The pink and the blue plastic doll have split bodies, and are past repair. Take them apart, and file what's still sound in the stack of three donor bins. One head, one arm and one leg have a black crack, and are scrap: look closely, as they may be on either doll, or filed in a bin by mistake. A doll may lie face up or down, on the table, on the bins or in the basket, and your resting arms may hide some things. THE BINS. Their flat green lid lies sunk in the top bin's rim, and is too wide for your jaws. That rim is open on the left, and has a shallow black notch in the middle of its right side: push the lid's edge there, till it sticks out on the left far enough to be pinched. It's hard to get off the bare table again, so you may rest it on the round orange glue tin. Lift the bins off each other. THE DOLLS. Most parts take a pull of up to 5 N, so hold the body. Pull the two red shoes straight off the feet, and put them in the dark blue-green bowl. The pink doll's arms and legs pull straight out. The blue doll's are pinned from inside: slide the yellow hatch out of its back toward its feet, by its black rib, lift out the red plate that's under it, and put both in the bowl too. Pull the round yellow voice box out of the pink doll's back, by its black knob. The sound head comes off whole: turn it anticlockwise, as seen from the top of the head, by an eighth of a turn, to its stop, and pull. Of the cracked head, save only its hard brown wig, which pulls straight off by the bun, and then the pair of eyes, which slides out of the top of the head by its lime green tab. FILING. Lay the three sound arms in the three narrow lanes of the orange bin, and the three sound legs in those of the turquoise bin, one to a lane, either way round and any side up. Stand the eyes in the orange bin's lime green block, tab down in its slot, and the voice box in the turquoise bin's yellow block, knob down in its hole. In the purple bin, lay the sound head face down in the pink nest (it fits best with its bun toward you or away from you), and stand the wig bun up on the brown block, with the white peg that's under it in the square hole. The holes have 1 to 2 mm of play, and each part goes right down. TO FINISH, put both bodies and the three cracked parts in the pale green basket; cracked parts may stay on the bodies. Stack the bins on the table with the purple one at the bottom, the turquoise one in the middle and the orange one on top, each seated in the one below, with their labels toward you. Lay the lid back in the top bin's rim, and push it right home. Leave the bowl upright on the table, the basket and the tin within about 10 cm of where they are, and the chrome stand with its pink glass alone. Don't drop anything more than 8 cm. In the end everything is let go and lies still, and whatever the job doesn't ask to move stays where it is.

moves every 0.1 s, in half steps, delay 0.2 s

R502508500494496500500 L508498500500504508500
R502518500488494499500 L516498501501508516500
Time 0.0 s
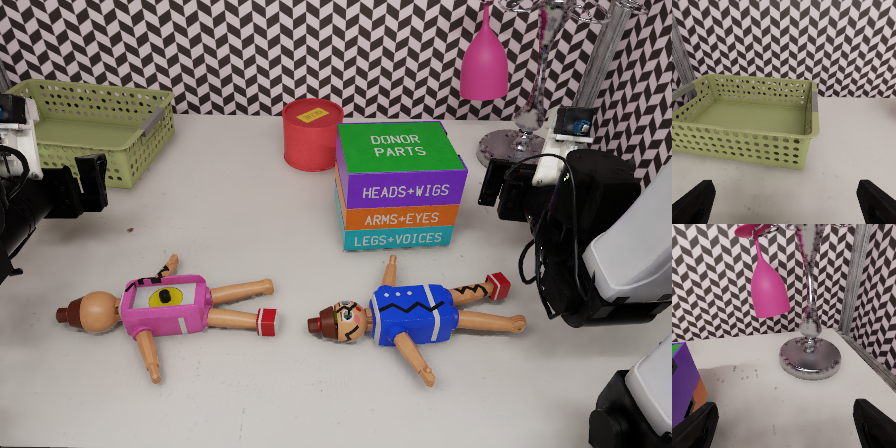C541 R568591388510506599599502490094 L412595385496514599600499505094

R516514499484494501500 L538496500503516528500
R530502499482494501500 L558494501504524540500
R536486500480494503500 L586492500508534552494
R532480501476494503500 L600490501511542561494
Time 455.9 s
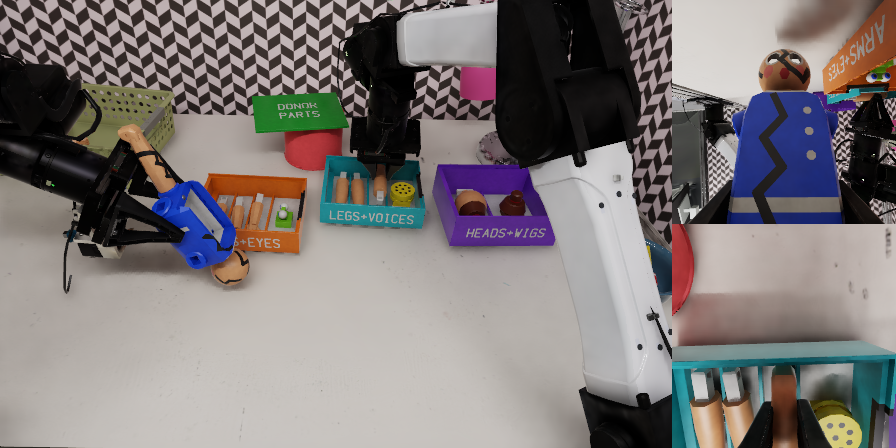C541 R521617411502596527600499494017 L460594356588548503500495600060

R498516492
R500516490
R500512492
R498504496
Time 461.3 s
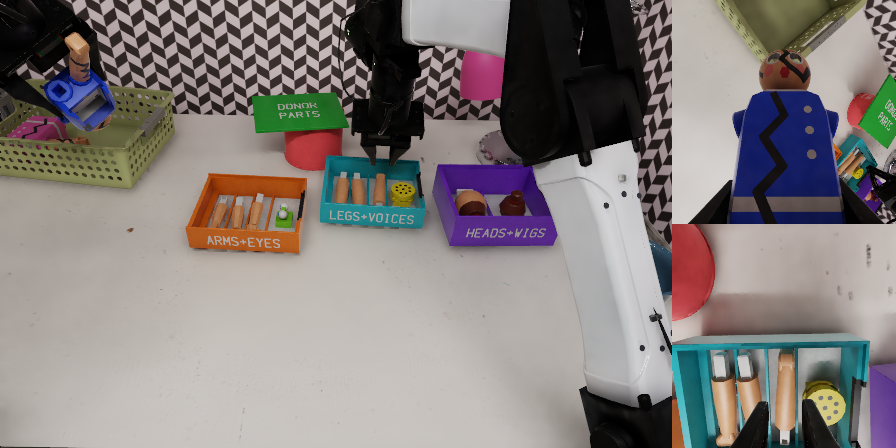C541 R521609411502596527600500495024 L422573388511590543568462563060

R500510498 L418504624532502594490
R502510498 L416508626528498593490
R502510498 L414510626526496593490
R502508498 L414516628522494587490
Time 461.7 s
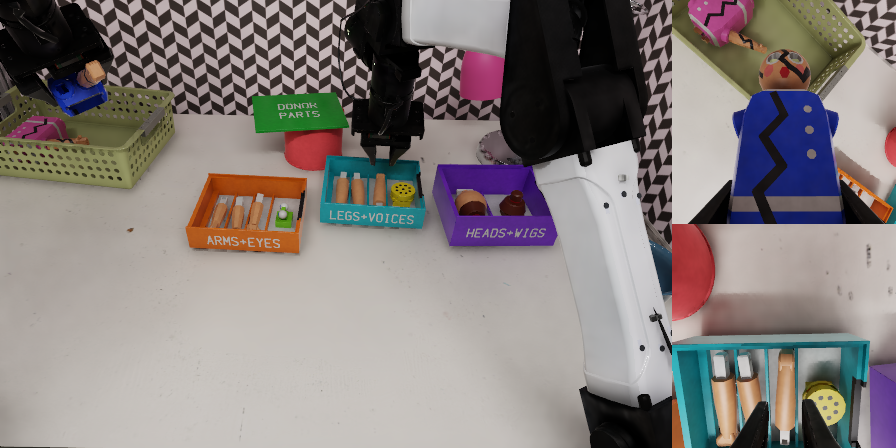C541 R521609411502596527600500495024 L415578400483585550583485554060

R502508500 L414518628520492581490
R502508500 L416518622521490569490
R502506500 L417518610519488559490
R500500500 L422510593520486547490
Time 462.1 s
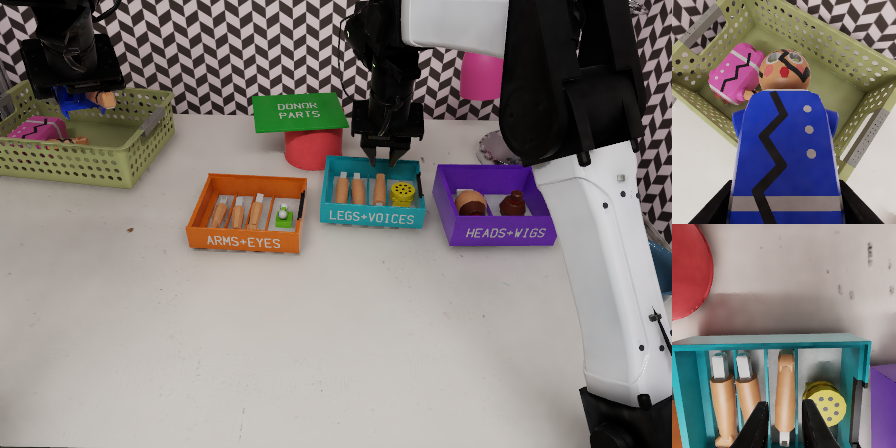C541 R521610411502597526600499495024 L407589416461576552586511550060

L418500582522482539490
L429500565525482531490
L442506551523482527490
L458520534521484523490
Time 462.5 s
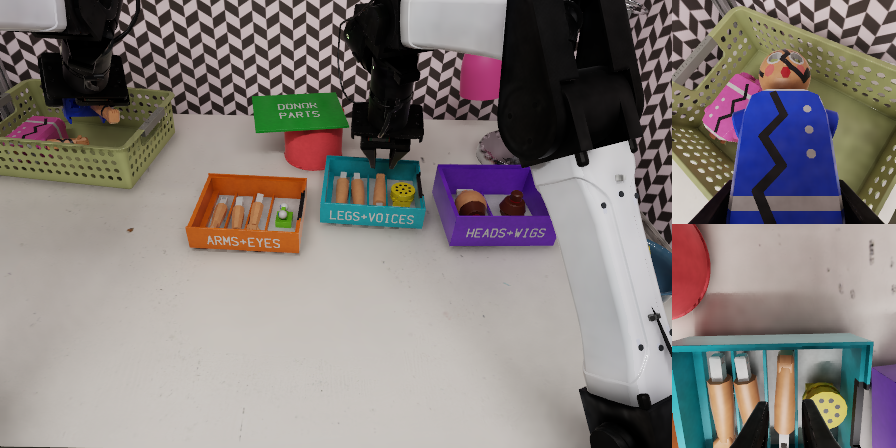C541 R521610411502597526600499495024 L400596426453571553585520549060

L467534525517486521490
L469546515513486521490
L469550511509484520490
L469540511509484518490
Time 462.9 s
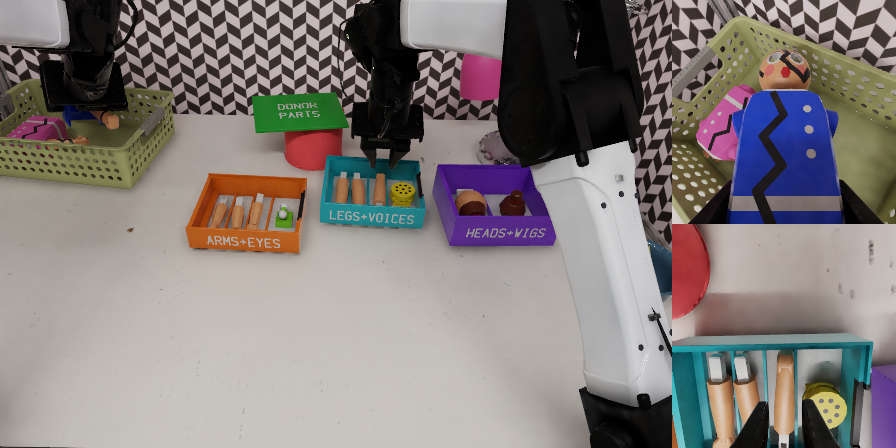C541 R521610411502597526600499495024 L398601428451568555584520550060

L469526511511484519490
L469510511513484519490
L469502511513484519490
L470502509511484519490
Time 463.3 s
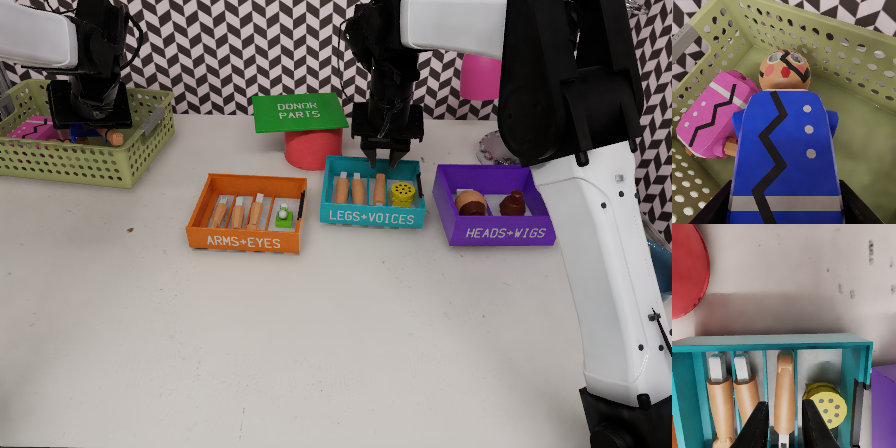C541 R521610411502597526600499495024 L398606428451569554584521550060

L470502507511484519490
L470504507511484519490
L470504507511484519490
L472502507509486518514
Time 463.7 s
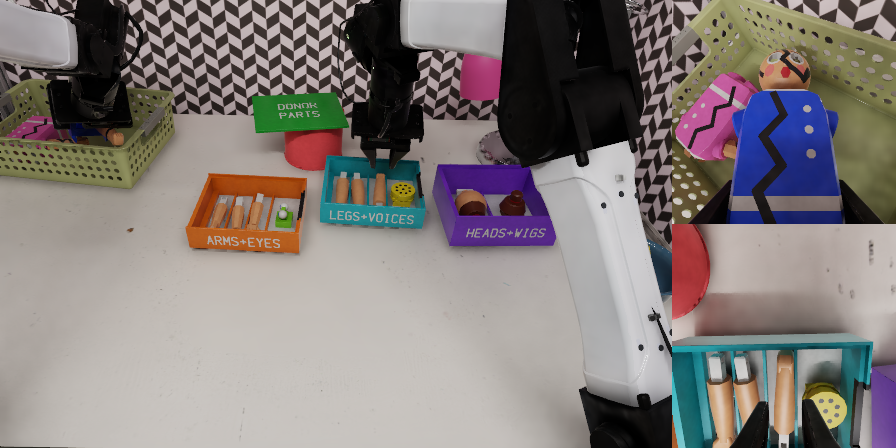C541 R521610411502597526600499495024 L398606429451568555584521550060

L476494505509488516514
L480482505509490512513
L488492497502494508500
L496506490494498504500
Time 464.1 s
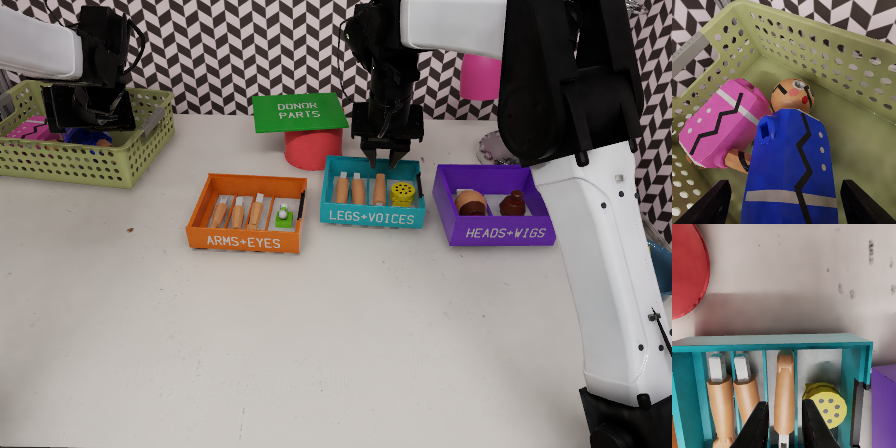C541 R521610411502597526600499495024 L395605431444561556580522556073

L501512488492500500500
L502514490492502500500
L504514490492502498500
L504512492492502498500
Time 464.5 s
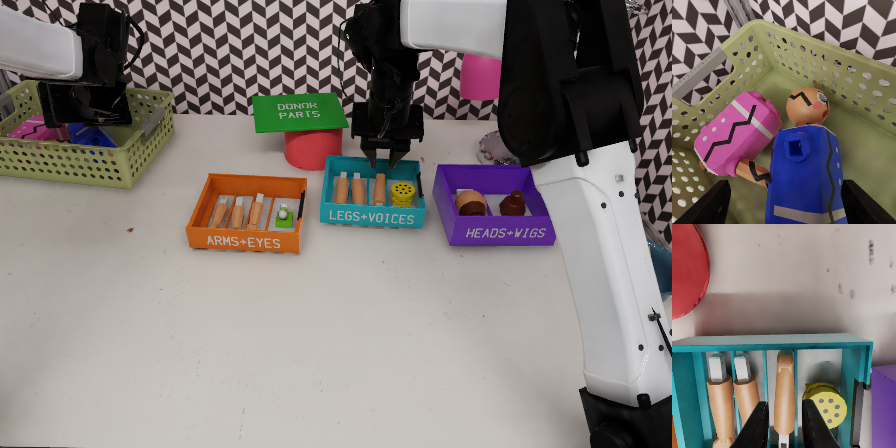C541 R521610411502597526600499495024 L394605431441559555578524558073

L504510494494502498500
L504508496
L504504500
L504502502
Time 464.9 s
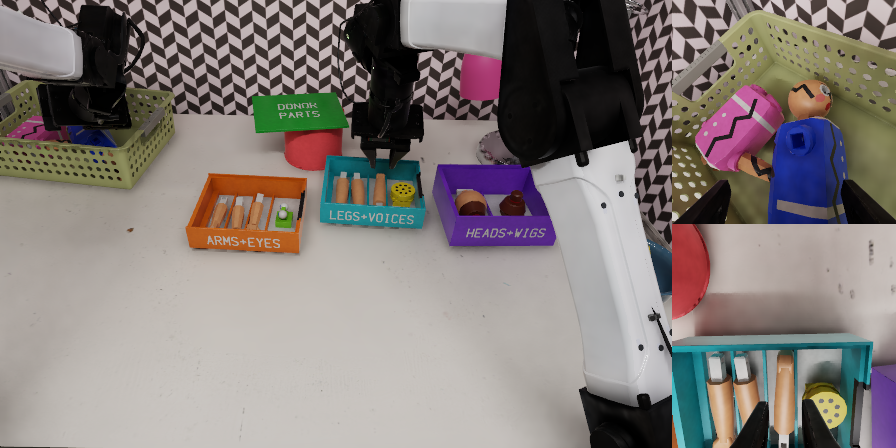C541 R521610411502597526600499495024 L394606429441561554578526557073

hold
hold
hold
hold
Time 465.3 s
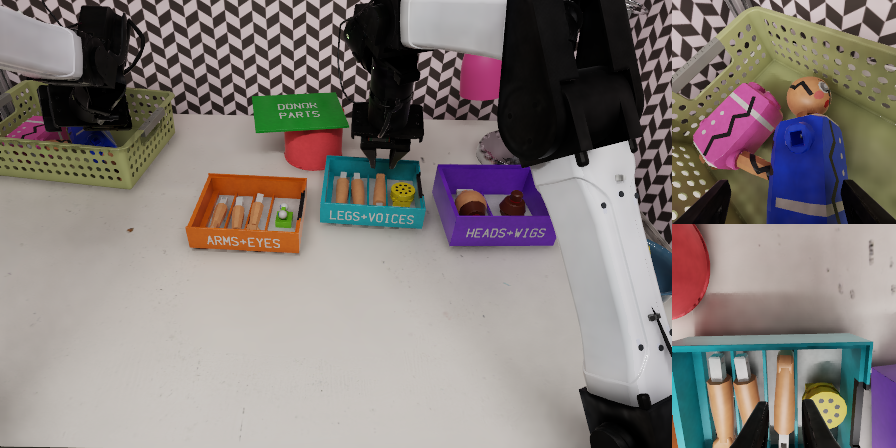C541 R521610411502597526600499495024 L394606429442561554579525556073

hold
R496496496502502500500 L500494498498500500500
R490492494502504498500 L500492494496500500500
R471478483506506498500 L500472494
R451466476508506498500 L500450498
R421452468514502501500 L500426506
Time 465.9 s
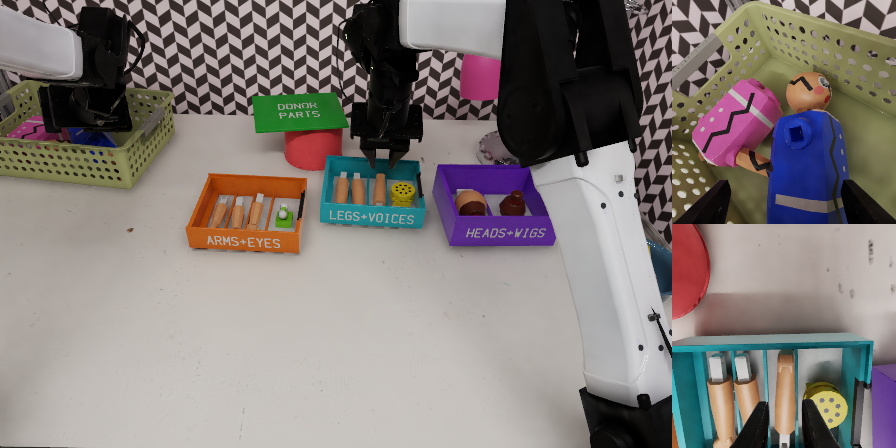C541 R520610410504596526600498494024 L394607428442563552579527555073

R401438466520502505500 L500408510508500500500
R403446470522500507500 L500414508510500500500
R415458472522500507500 L500426502510500500500
R454472488518504507500 L498440500508500500500
